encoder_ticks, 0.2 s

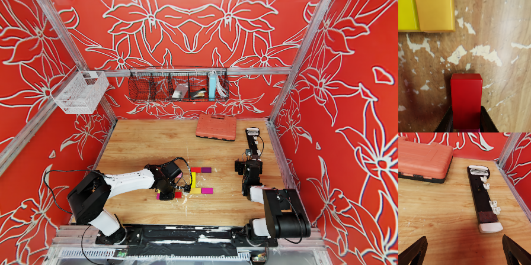R joints 3 81 17 37 12 -4, 353 -324 86, 88 -16 -44, -11 -98 15, 93. L joints -47 95 51 -39 5 44, 185 82 25, 2 -16 -99, -100 1 -2, 28. Camera -121 -82 899, 64 3 -77, 1 -100 -2
2080,2973,2237,2469,2184,2008,93,1510,3124,2623,1609,2107,2547,28

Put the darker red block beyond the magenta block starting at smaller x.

2080,2973,2237,2469,2184,2008,93,1516,3125,2612,1607,2109,2551,15
